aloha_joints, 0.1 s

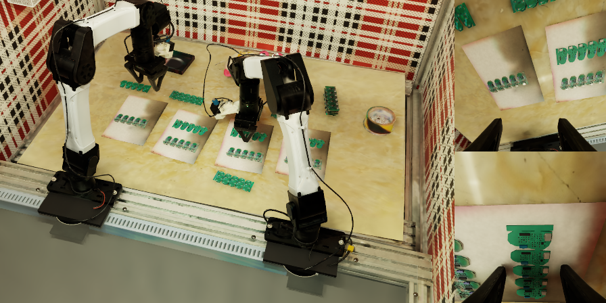R joints 34 124 91 -58 0 -57, 332 -80 17, -2 -2 -100, 100 1 -2, 57. L joints -16 101 91 -80 0 5, 311 221 160, 0 1 -100, -33 -94 -1, 58. Camera -705 -290 1068, 66 18 -73, 26 -97 0
[-0.272, 1.758, 1.586, -1.393, -0.003, 0.084, 0.66, 0.591, 2.162, 1.588, -1.009, 0.009, -0.986, 0.65]

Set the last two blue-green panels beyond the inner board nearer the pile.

[-0.272, 1.758, 1.586, -1.393, -0.003, 0.084, 0.66, 0.595, 2.098, 1.599, -1.072, -0.005, -0.973, 0.66]
